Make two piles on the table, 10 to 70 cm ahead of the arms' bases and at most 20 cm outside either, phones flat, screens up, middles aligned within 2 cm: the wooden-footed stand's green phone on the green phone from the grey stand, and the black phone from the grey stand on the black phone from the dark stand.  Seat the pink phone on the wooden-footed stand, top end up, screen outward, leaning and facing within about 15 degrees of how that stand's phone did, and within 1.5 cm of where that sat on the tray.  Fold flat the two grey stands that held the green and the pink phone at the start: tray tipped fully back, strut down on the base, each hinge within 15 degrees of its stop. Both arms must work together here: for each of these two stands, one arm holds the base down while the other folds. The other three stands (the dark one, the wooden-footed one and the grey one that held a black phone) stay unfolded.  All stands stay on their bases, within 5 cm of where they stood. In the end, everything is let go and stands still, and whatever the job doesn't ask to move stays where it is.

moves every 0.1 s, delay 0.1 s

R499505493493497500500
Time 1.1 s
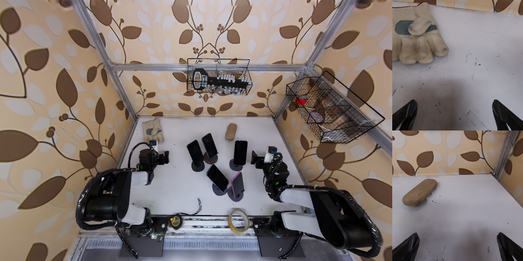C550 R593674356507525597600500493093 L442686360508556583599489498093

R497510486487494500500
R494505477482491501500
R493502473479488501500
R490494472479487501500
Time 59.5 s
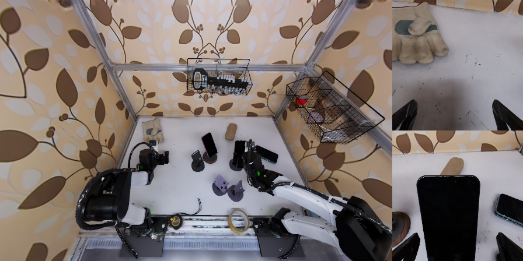C550 R564672351503552586600501495092 L442686360508556583599489498093

R492491512503496502500
R493493512503497502500
R493495513503497502500
R494497513502497501500
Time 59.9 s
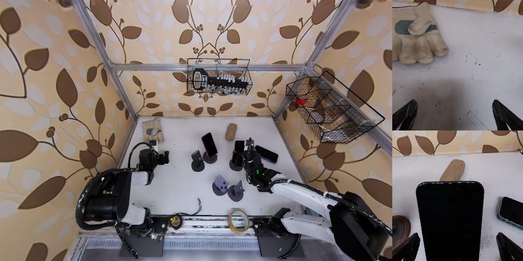C550 R564673354503551586600502496092 L442686360508556583599489498093

R494495513502497501500
R493493510502497501500
R493491508502497502500
R494491506502497502500
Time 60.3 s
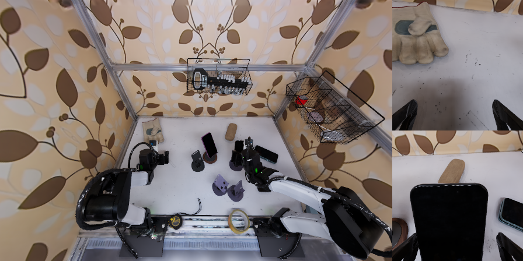C550 R564674356503551586600502495092 L442686360508556583599489498093

R494492505502497501500
R494492505502497501500
R494493505502497501500
R495494504502497501500
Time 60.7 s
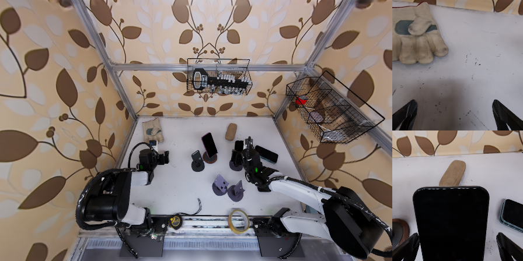C550 R563673357502550586600503496092 L442686360508556583599489498093

R497496503
R499499501
hold
hold
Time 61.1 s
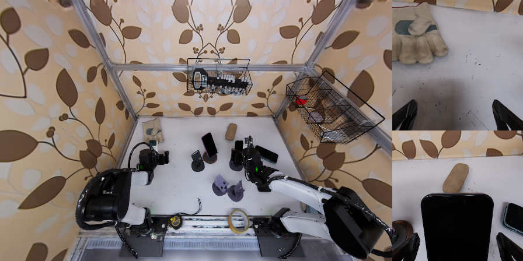C550 R562672358500549587600504498092 L442686360508556583599489498093

R500500500500500500460
R500500500500500500460
R500500500500501500460
R501500500500501500460
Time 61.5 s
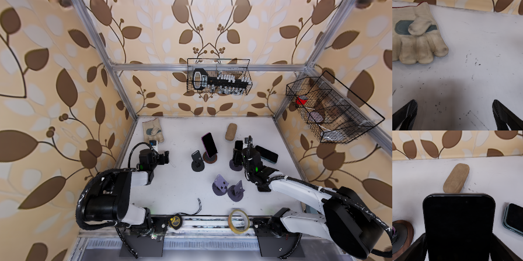C550 R562672358499549587600504499071 L442686360508556583599489498093

R501500500500501500460
R501500500500501500460
R501490504
R501481509
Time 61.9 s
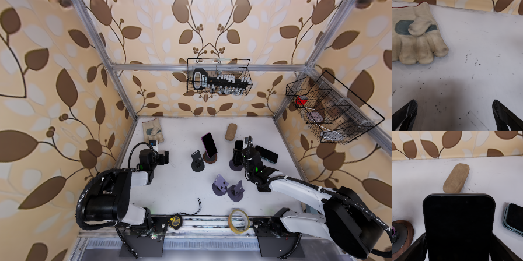C550 R562672358499549587600504499071 L442686360508556583599489498093

R508467503497500499490
R514458496495500498490
R530476469483496495490
R541498447472493492490
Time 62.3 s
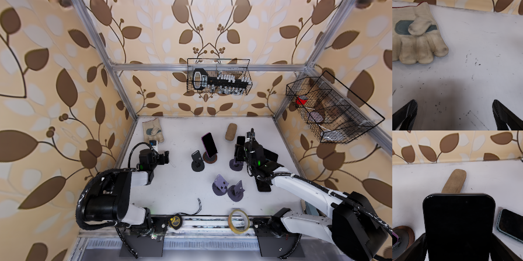C550 R565662360501551586600503497071 L442686360508556583599489498093

R546526433462491492490
R542543428457490494490
R535549437458491498490
R530546446463493501490
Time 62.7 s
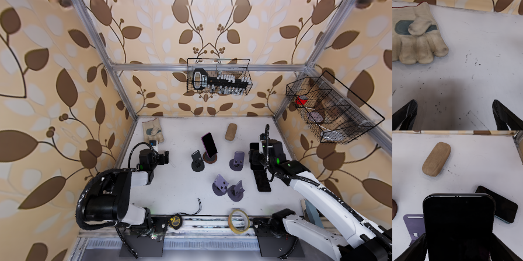C550 R579663347503570571600498498071 L442686360508556583599489498093

R523542461469495503490
R517540472473496504490
R510539481477496505490
R506536487481497505490
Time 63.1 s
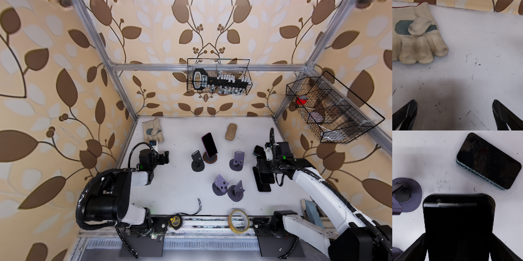C550 R592680333503592540600497498071 L442686360508556583599489498093

R502531491486497504490
R500528494489498504490
R499524493492498503490
R498523491493498503490
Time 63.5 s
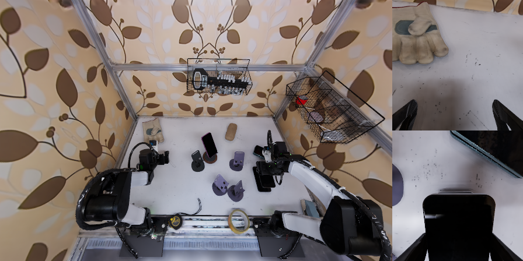C550 R594690331501597525600500498071 L442686360508556583599489498093

R497517489494498503490
R496513488495498503490
R496509489496499502490
R496508489496499502490
